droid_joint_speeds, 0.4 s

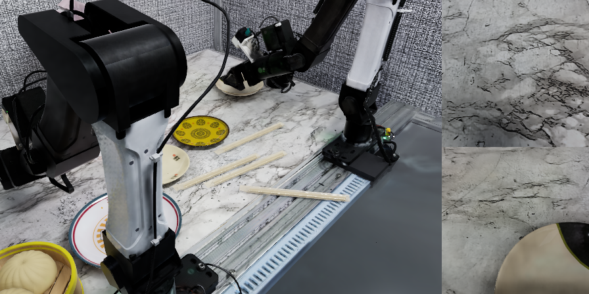R joints 2 88 21 39 1 -2, 378 -296 83, 89 0 -45, 3 -100 6, 94. L joints 1 83 26 24 -3 4, 375 315 91, 85 5 -53, 0 -100 -9, 75. Camera -282 464 516, 57 -60 -57, -72 -69 0

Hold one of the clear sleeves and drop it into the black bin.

[0.00, 0.00, 0.00, 0.00, 0.00, 0.00, 0.00, -0.17, -0.36, -0.05, -0.63, 0.38, 0.73, 0.59]
